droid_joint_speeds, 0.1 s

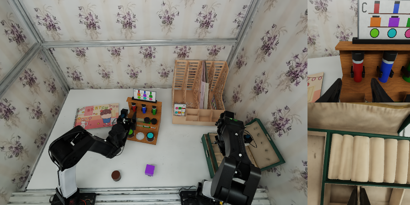R joints -22 79 58 -67 21 62, 185 -440 113, -9 -34 -94, -99 -7 12, 2. L joints -41 114 42 71 -28 -1, 416 49 146, 97 -22 0, -22 -97 0, 46. Camera -127 -76 873, 65 -1 -76, -2 -100 0

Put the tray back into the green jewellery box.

[-0.04, -0.02, -0.01, 0.02, 0.00, -0.02, 1.00, 0.00, 0.00, 0.00, 0.00, 0.00, 0.00, 0.48]
